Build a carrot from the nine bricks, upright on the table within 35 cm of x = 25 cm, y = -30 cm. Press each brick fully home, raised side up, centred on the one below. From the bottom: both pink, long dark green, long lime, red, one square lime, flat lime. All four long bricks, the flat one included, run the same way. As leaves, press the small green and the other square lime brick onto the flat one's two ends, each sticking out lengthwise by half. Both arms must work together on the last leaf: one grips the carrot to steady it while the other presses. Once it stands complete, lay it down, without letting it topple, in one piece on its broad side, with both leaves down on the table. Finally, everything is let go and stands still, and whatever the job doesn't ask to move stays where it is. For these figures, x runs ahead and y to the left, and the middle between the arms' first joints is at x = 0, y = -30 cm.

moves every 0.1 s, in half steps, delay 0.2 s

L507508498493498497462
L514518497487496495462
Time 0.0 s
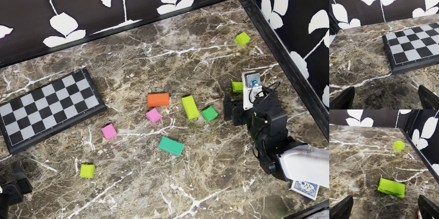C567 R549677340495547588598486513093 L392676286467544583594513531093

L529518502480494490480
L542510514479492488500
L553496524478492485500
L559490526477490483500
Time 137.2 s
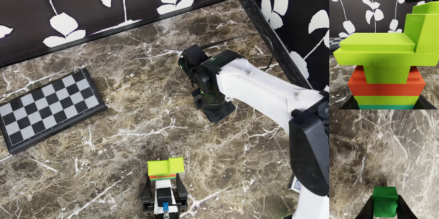C567 R528681325514599505558496418031 L493681284492510599600498508063

R419380391496426505490
R419400384497424503490
R418410384499424504490
R410422381500424504490
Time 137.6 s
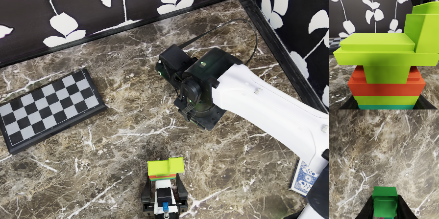C567 R513662311507599511583500444031 L493681284492510599600498508063

R404432381504424506490
R403452383504430506490
R404470387507436505490
R420492412505452504490
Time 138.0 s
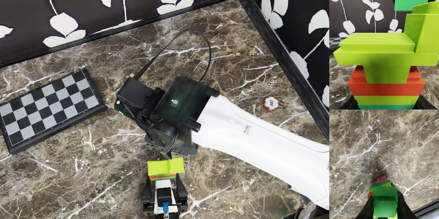C567 R495653292500599514598503481031 L493681284492510599600498508063

R431510434504466501490
R464524476503480499490
R486526508504490500490
R496514516504494501490
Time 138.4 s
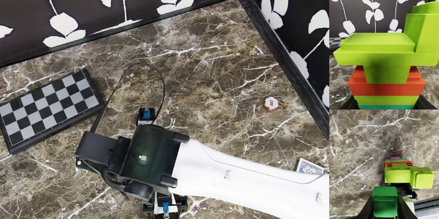C567 R485653278497599514600503503031 L493681284492510599600498508063

R500510513
R495502507503496503490
R496502505503496503490
R497502503
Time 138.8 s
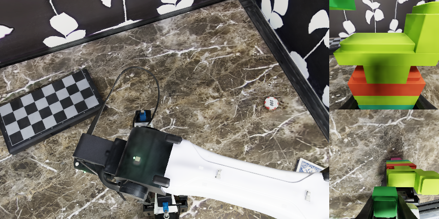C567 R485655280497599514600503503031 L493681284492510599600498508063

R499502504
R499498504
R499496504
R499494502
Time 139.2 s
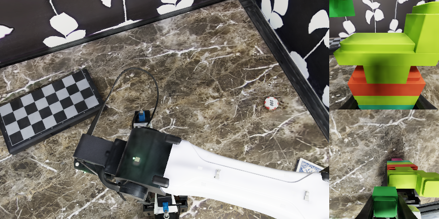C567 R484656280497599515600503504031 L493681284492510599600498508063

R501494503
R502494501
R502494501
R501494498
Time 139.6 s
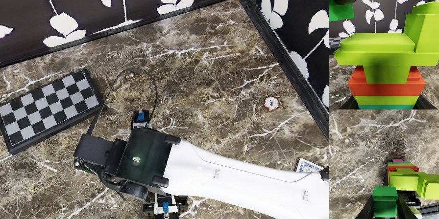C567 R484656280496599515600503505031 L493681284492510599600498508063

R501494498
hold
hold
hold
hold
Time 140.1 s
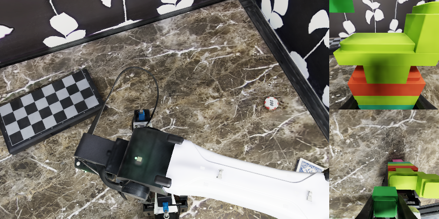C567 R484655280496599516600504505031 L493681284492510599600498508063

R502504507501498498490
R504510517
R507514520502496494490
R509518522502496494490
R503516514500494494490
R500518506500496496490
R499514504
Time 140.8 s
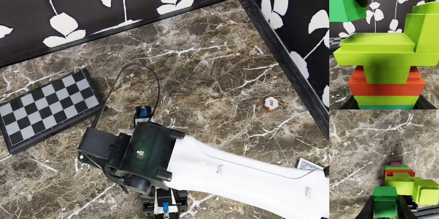C567 R486656283497599516600502506031 L493681284492510599600498508063

R497514501
R497514501
R497512501
R497512501
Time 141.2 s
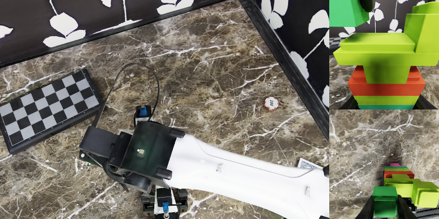C567 R486657283497599516600502507031 L493681284492510599600498508063

R497512501
R499512502
R499512502
R500510500
R500506500
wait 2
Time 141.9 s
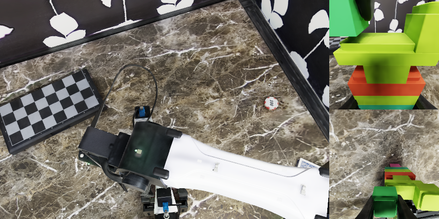C567 R485658283498599516600501507031 L493681284492510599600498508063

hold
R500502500
R500506500499500497490
R500508500
R500508500
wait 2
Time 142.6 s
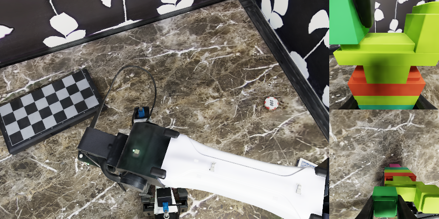C567 R485659283499599516600499507031 L493681284492510599600498508063

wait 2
R500504500
R500508500499500497490
R501512498
R503516499
R503518497497500497490
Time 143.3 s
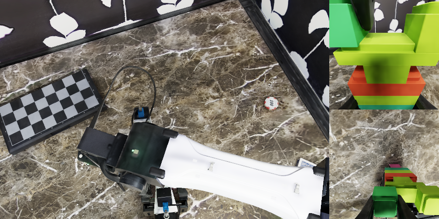C567 R485659284499599516600499507030 L493681284492510599600498508063

R503520497
R501514496
R503514497
R503514497496500494490
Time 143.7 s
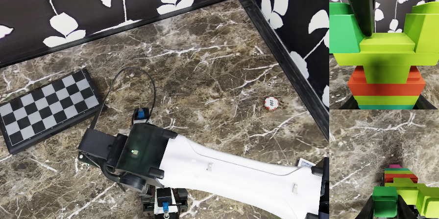C567 R485660284500599516600499508030 L493681284492510599600498508063

R503514497
R503514497
R501514496
R501512496
R501512496
R501512496
R501512496
R501512496
R501512496
R501512496
R501512496
R501512496
R501502498498500499490
R500492500
R500492500500500500524
R498492499500500500524
R498492499499500502521
R500488500
R498478499500500504500
R498470499502500507500
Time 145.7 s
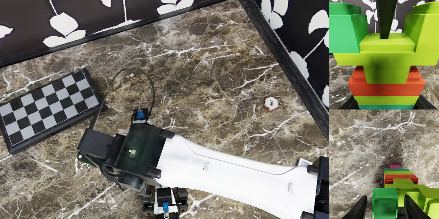C567 R485661284501599516600498507053 L493681284492510599600498508063

R500458500504500512500
R501444498504500517500
R503426497507500522500
R508412496508500524500
R510414495506500519500 L500502500499500502490
R515424495504500512500 L500504500
R539438498500506506500 L499502497496500505490
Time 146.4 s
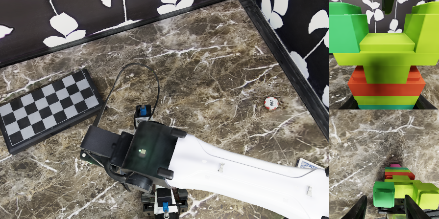C567 R486654284494598518600504507053 L493681284492510599600498508063

R567446497499512504500 L498502495493500508490
R610452496496522500500 L498498493488500510490
R641460493493528495500 L496494494483500511490
R657470491492536493500 L494492493479500509490
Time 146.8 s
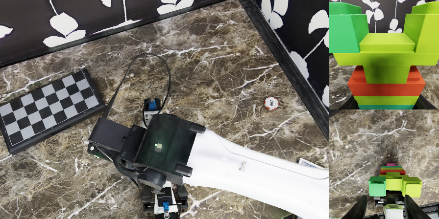C567 R493649285496598518600504503053 L493680284492512599600500508063

R659478491492540493500 L494492493476500506490
R643482489494536493500 L496492494476500502490
R626484489495532496500 L498492495475500497490
R591486491498522499500 L501492496474500495490
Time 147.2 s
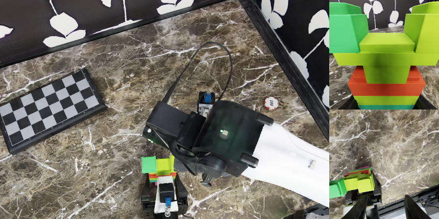C567 R518647286505599515599498484053 L492680283492523597600506507063

R567488491499516502500 L503492499474498495490
R538488491499508502500 L500492500472498494490
R521488491 L499494497471498493490
R511490489 L499494497466498494490
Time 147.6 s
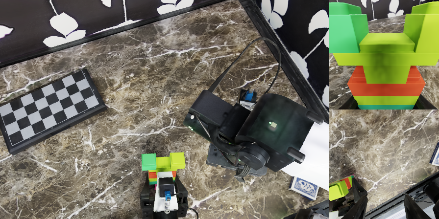C567 R530646286508599513596496473053 L492680282492536593600506506063

R508490490 L498494495464498493490
R508490490 L498494493462498494490
R508490490 L497496490460498493490
R508490490 L498496489455498494490
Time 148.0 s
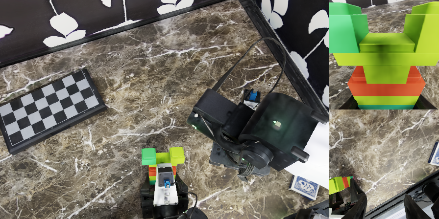C567 R530646286508599513596496473053 L492680282492552585600505506063

R505492491 L497496486452498493490
R502498494 L496496482448498491490
L497496480443498492490
L497496480441498491490
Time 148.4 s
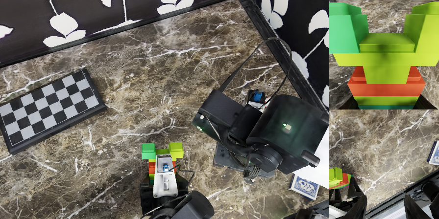C567 R532645285507599513596497473053 L492681281493570571600504506063

L499502480439498492490
L496516477434498494490
L493524472429498497490
L492522471427498496490
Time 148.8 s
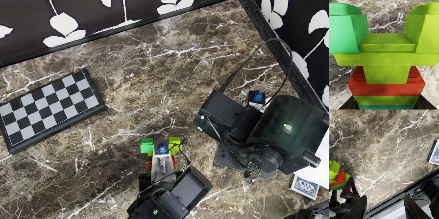C567 R532645285507599513596497473053 L493679281497587548600500507063

L492514469427498496490
L493512474430500497490
L495512474433502496490
L495514479443504498490
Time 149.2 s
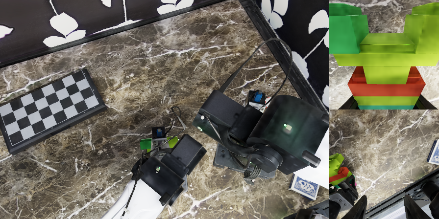C567 R532645285507599513596497473053 L493682282499599517599499510063

L495514485454504498490
L495512490467506498490
L498510495479506499490
L497510497487506500490
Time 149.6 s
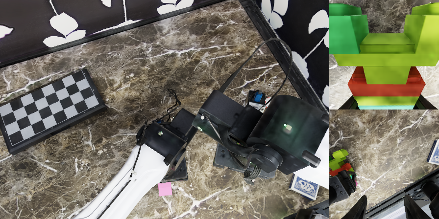C567 R532645285507599513596497473053 L494686283501600494599499511063

L499512497494504500490
L498510499
L497510501
L496512500
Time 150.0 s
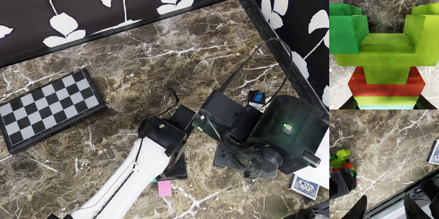C567 R532645285507599513596497473053 L494688283502600490600499510063

L496514500
L494514498
L494510498
L494508498
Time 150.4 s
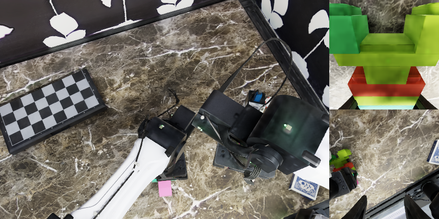C567 R532645285506599513596497473053 L494688283502600491600499510063

L494506500
L496506500497502501517
L496506500497502501517
L496504499497502501530
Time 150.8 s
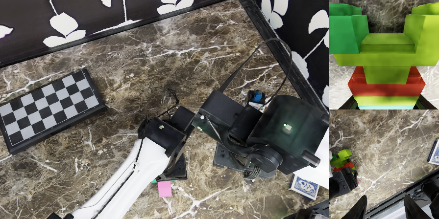C567 R531645285506599513596497473053 L494689283502600490600499509063

L499502497497502501516
L501500498497500501508
hold
hold
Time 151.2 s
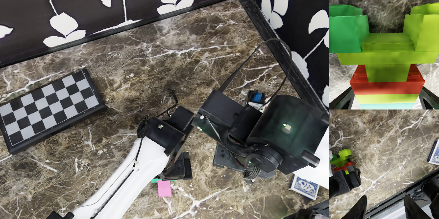C567 R531645285506599513596497473053 L493690283501599489600500509092

L500496500
L500496500
hold
hold
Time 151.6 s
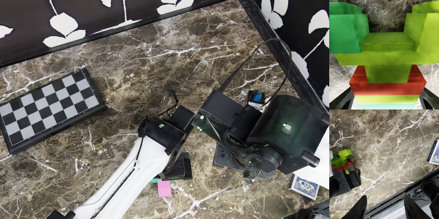C567 R531645285506599513596497473053 L493689283501599489600500509092

hold
L499490497
L498482495497500501500
L499464497500500500500
L501446503503500497500
L502434505511500493500
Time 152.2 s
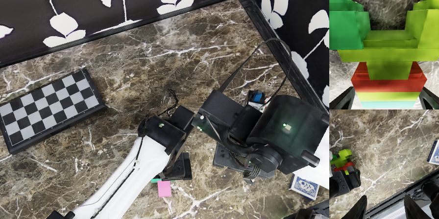C567 R531645285506599513596497473053 L493688283501599488600500509092

L504422508514500490500
L505416508517500489500
L505412508519500488500
L505430508517500489500
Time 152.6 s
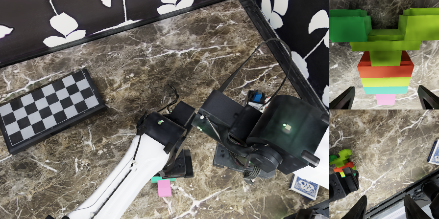C567 R531645285506599513596497473053 L494682283503600491600498509092

L503450503511500493500
L501468503508500495500
L502474501506500496500
L501474503506500496500
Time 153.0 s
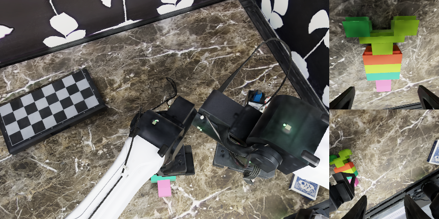C567 R531645285506599513596497473053 L494676284505600495600495508092

L501474503508500496500
L501474503508500496500
L502478501506500496500
L502492501
L500506500
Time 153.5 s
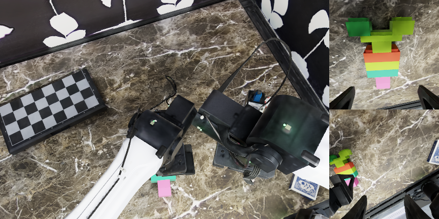C567 R531645285506599513596497473053 L494672284507600498599493508092

L500512500
L500510500
L502508501
L502508501
